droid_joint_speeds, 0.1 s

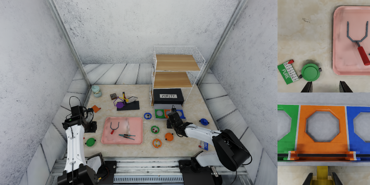R joints 30 79 31 -7 19 25, 300 -200 41, 63 -2 -78, -3 -100 0, 26. L joints 22 59 56 -69 7 21, 197 364 157, 32 -1 -95, 0 -100 1, 36. Camera -135 56 890, 66 0 -75, -1 -100 0

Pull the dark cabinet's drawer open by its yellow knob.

[-0.04, -0.03, -0.03, 0.07, 0.01, -0.08, 0.39, 0.00, 0.00, 0.00, 0.00, 0.00, 0.00, 0.61]
